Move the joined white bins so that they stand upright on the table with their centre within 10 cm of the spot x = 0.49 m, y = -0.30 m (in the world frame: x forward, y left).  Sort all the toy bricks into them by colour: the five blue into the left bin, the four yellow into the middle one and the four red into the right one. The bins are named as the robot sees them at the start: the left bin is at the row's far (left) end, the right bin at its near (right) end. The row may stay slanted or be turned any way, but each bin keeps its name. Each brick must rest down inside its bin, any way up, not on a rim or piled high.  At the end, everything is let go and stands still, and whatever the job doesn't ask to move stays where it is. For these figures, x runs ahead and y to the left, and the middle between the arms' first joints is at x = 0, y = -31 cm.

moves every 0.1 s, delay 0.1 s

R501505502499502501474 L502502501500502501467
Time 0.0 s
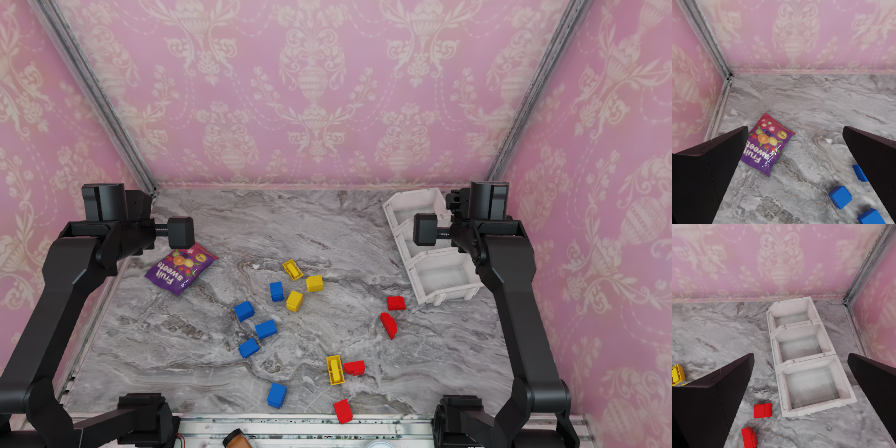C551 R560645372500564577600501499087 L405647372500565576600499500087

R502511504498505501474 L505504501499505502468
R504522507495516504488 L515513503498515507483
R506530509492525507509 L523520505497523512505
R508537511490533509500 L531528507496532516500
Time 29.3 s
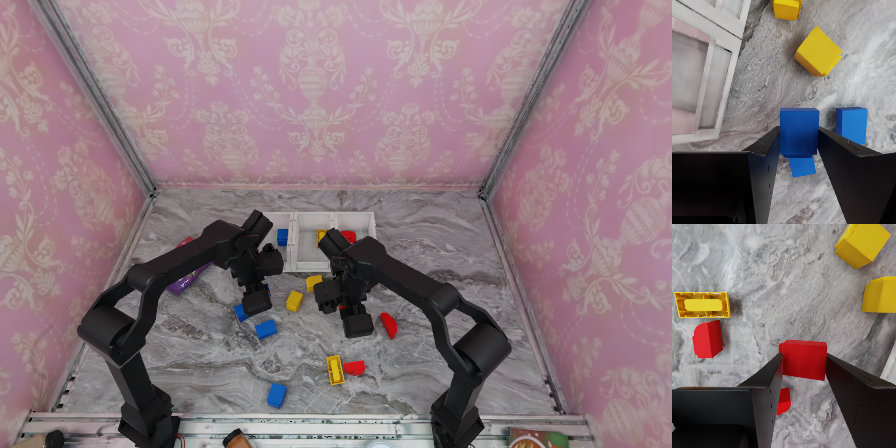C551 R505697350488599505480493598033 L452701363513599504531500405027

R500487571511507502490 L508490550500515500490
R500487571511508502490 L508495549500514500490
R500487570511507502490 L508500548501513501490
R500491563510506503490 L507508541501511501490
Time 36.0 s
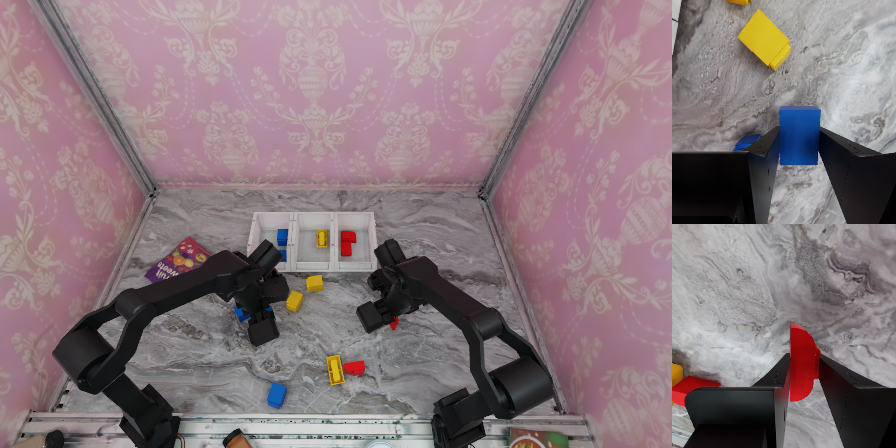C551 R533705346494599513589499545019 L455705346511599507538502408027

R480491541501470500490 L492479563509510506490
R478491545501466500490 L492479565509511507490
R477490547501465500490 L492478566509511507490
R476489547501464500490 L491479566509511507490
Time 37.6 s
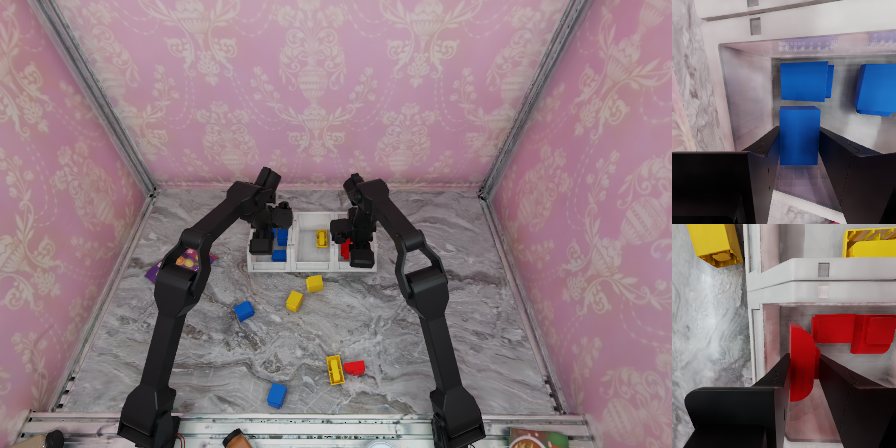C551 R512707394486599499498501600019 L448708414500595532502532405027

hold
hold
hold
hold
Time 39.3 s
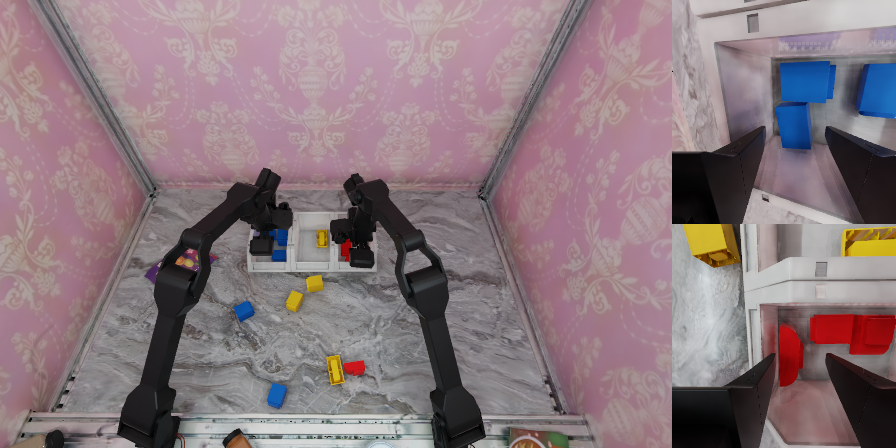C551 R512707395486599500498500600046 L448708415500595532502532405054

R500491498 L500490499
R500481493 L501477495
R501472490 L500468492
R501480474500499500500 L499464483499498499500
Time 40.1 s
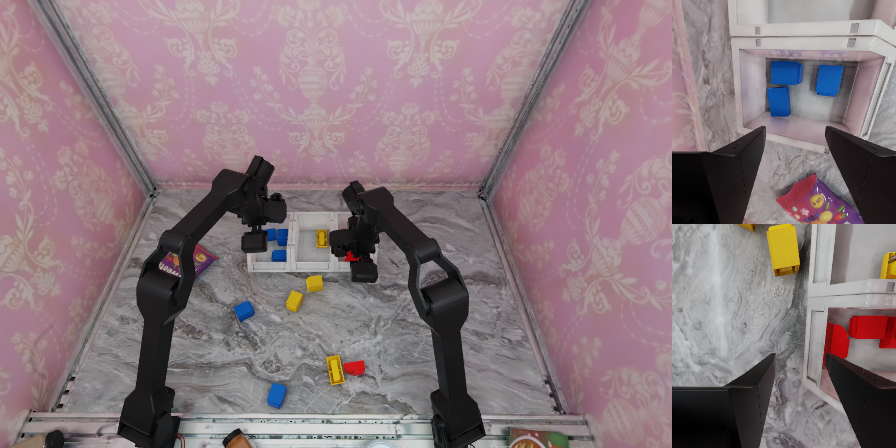C551 R512699375486599499495500600046 L447691401501596528511528405054

R500509430500496500500 L491518438491484492500
R500508429500497500500 L491521437491484492500
R501509428500496500500 L491522437490484493500
R501509433500496500500 L493520444492486493500
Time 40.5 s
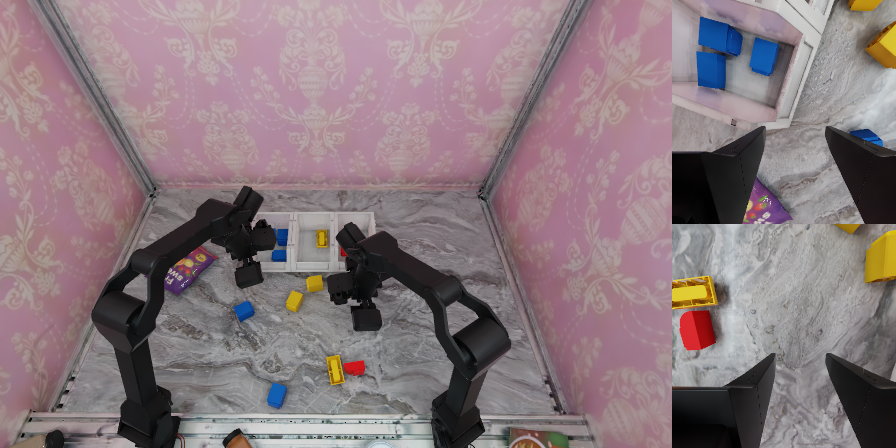C551 R511701346486599498489500599046 L443697377505598517534514407054

R501510438500497500500 L494521451493487494500
R500513450500498500500 L496521463495490495500
R500515460 L496521472496492496500
R500517473500499500500 L497520481497495498500
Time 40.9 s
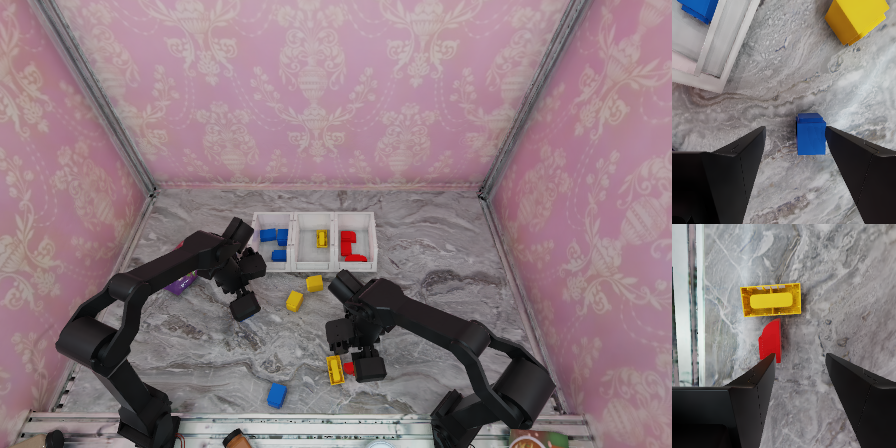C551 R511705325486599498485500599046 L440704360509599510549504413054

R499517481 L498519487498496499500
R500516491 L499516494
R499515497 L500514498
R500510500 L501509500
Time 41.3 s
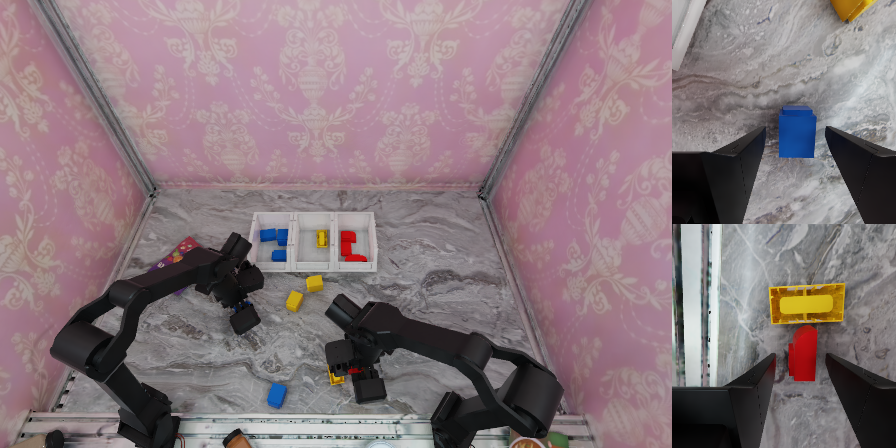C551 R511712316486599498484500599046 L439712354511599508554501416054

R500505500 L500505500
L500502499
hold
hold
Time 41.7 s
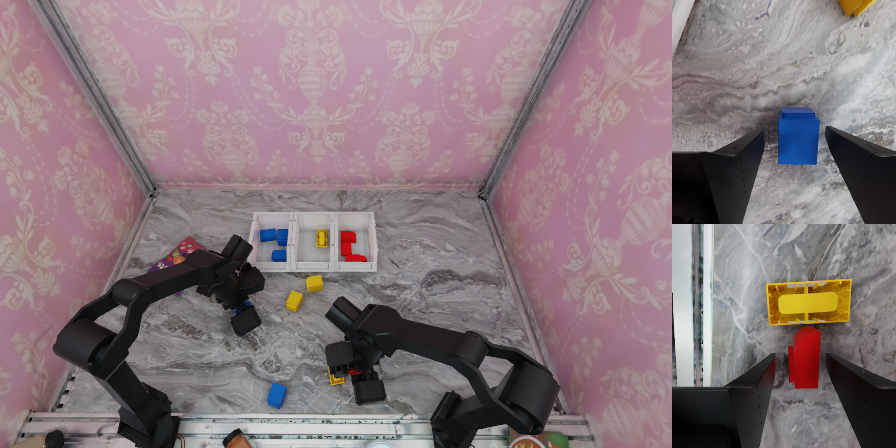C551 R511714317486599498484500599046 L439714354511599508554501416054

hold
R499500500500499500460 L500501499499500500460
R500500500500499500460 L500501500499500500460
R500499500500500500470 L500500501500500500461
R500500499500500500482 L500500500500501500473
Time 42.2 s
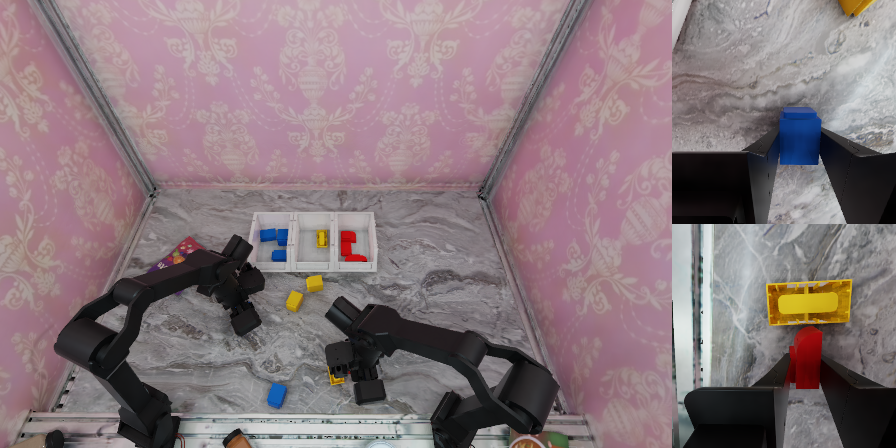C551 R511714317486599498483500599019 L440714354511599507554500416028

R499500500500500500482 L500500500500501500473
R500500500500500500482 L499500500500500500473
R501498500 L500499500
R501496500 L499497499
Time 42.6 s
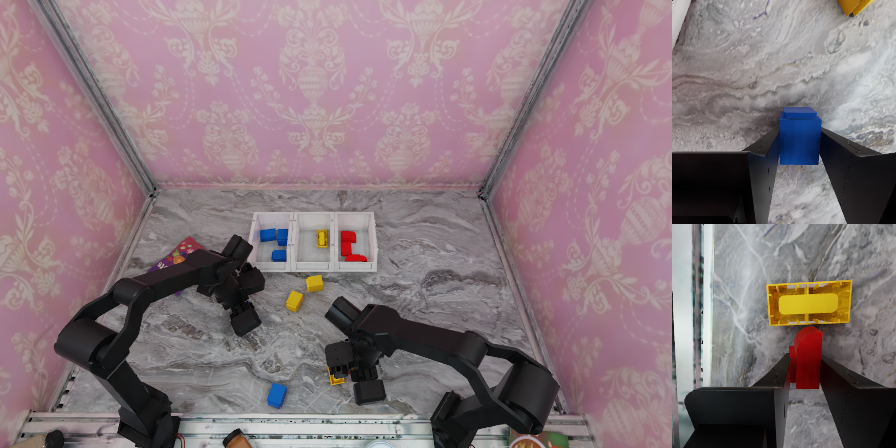C551 R511714316486599498483500599019 L440714354511599507553500415027

R500485501 L500488501503500498490
R500476502 L500480501504500498490
R500474512501500500490 L501476505505502498490
R501477523502501499490 L502474510505503499490
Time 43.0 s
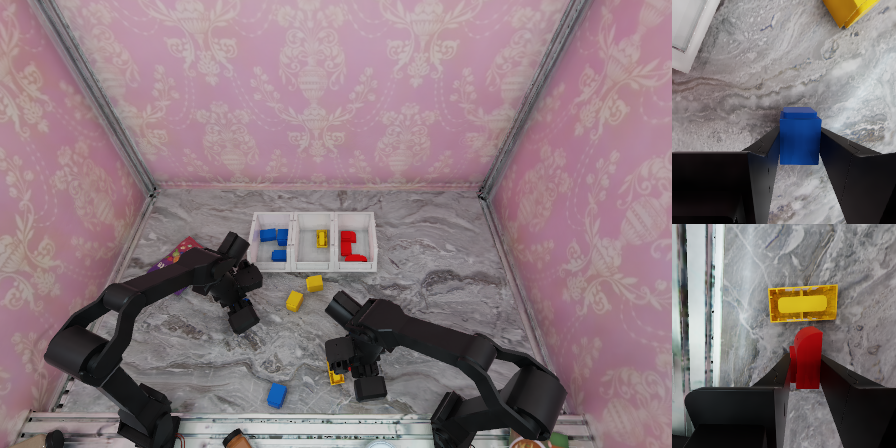C551 R511708317486599498484500599019 L439709354513599511553502416027

R502481543504502498490 L505476524505508500490
R504486556505503498490 L506479535505511502490
R504488565506503498490 L508479545505515503490
R504487568507503497490 L509479550505516504490
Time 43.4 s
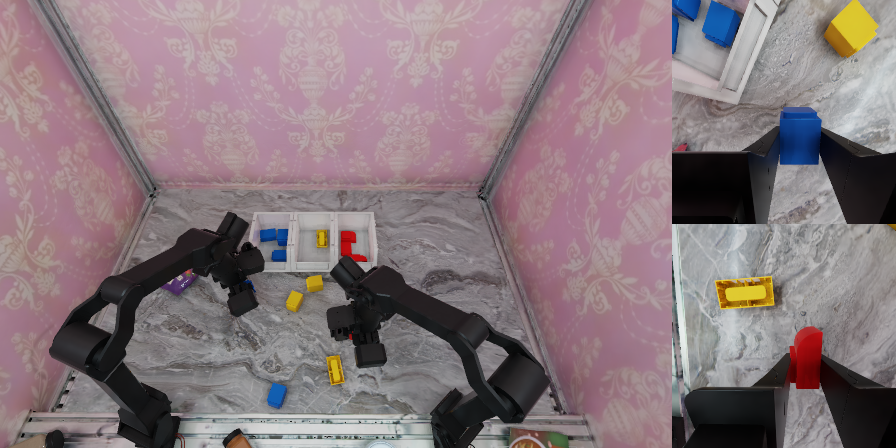C551 R512701335489599503487495599019 L442700365514598515543508410027

R503486568507503497490 L509478553505517504490
R505487568506504497490 L509478553505517504490
R504486567506504498490 L508480551504517504490
R504486567506504498490 L508481549504516504490
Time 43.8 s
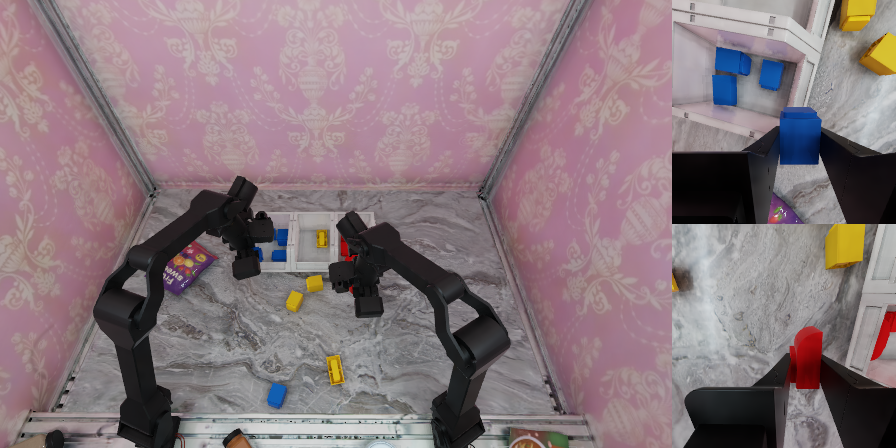C551 R514697359493599511491488599019 L445693384514597518523515404027

R504486568506504498490 L507492540503513503490
R505486568506503497490 L505502532502510502490
R505490560506503497490 L503516521500505501490
R504493553505503498490 L501524513499502501490
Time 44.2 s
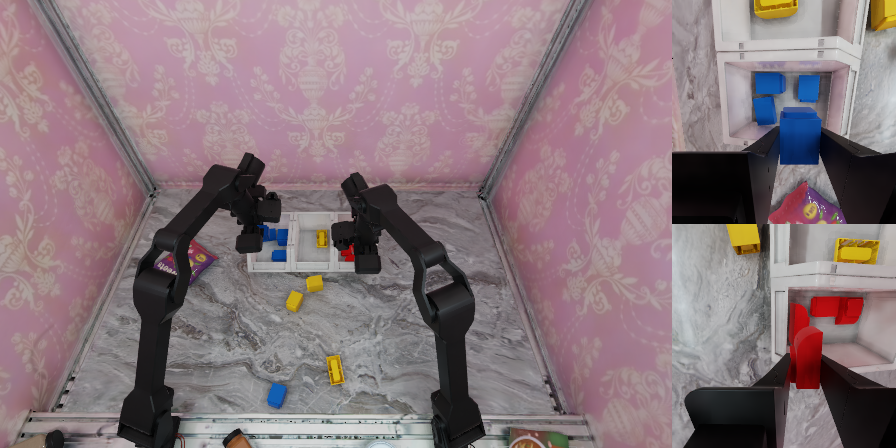C551 R517691390497598520496480598019 L448690401514597519503519402027

R501507537503502499490 L501529508498501501490
R500520523 L501529507498501501490
R500529513 L500526506498500501490
R499531509 L501523505
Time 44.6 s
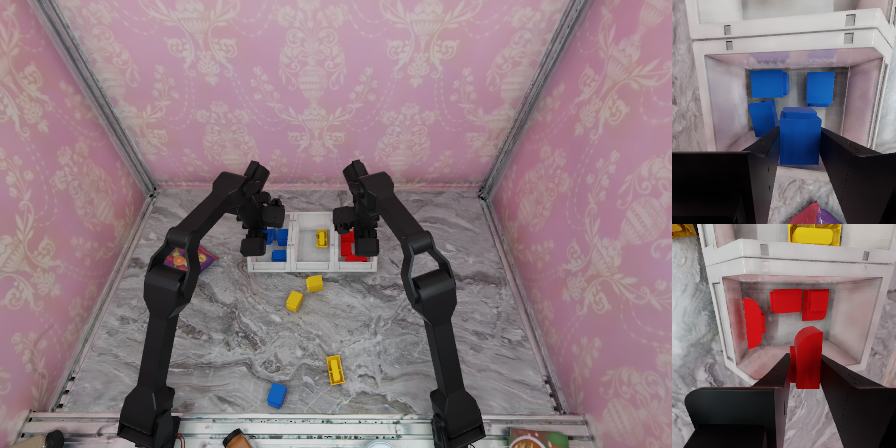C551 R518696403500597524498476597019 L448701404513598516502516401027

R499527506 L500519504498500500490
R499523505 L500517503
R499517504 L500511503
R500514504 L500508502
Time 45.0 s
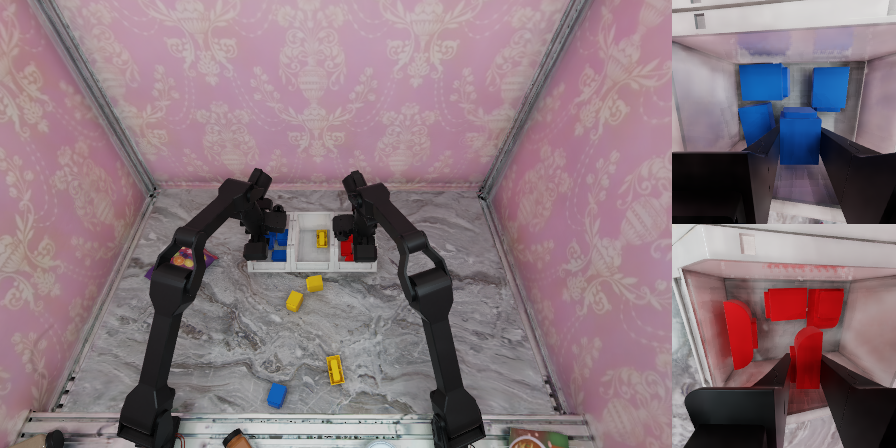C551 R518706405500597524498476597019 L448709406512598514502514401027

R499509502 L500505501
R499505501 L500503500
hold
hold
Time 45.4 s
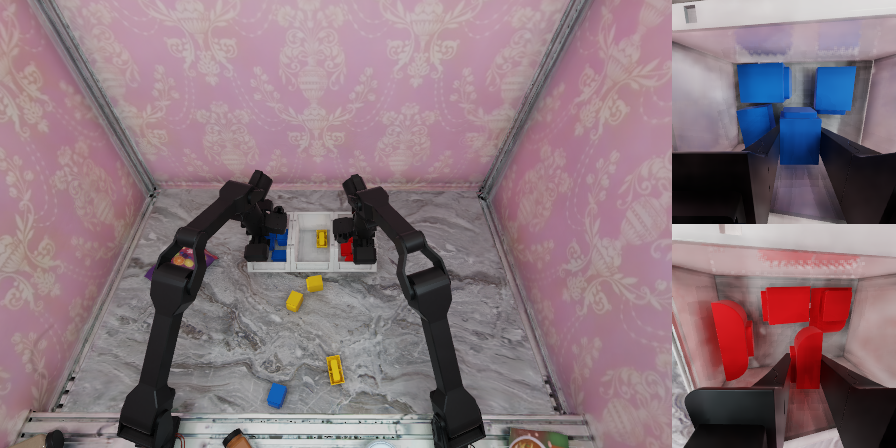C551 R518710406500597524498476597019 L448710406513598515502514401027

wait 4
R500499500500500500540 L500500500499500501528
R500500500500500500540 L500501500499500501528
R501500500501500500538 L500500500500500500526
R500501499500500500516 L500499501501500500505
hold
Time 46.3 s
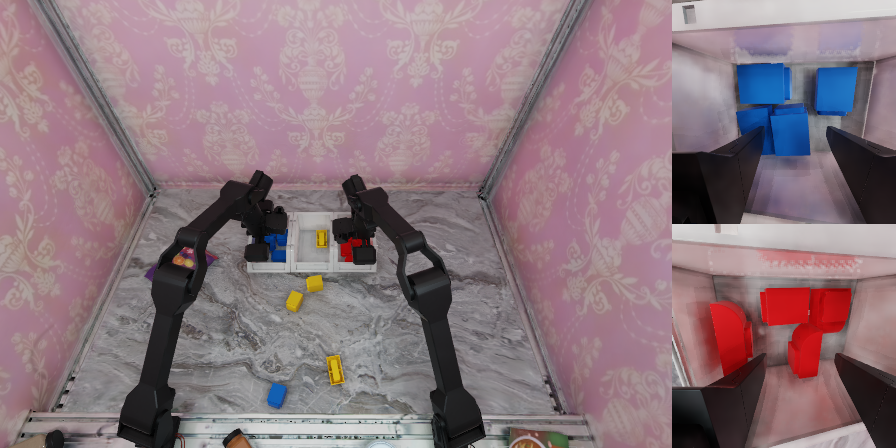C551 R518710406500597524498476597062 L448711406512598514502514401055

hold
hold
hold
hold
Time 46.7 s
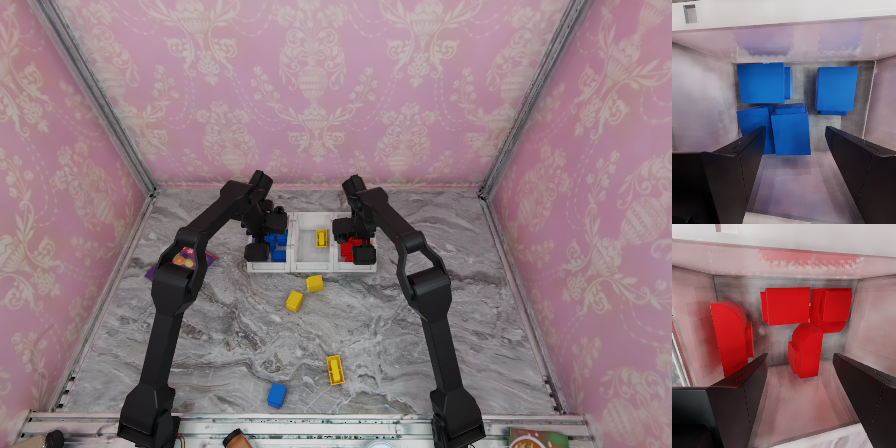C551 R518710406500597524498476597060 L448711406512598514502514401054

R499497499 L500495499
R500495499 L500491498
R500486497 L501479494500499499500
R500479495 L501472491500498499500
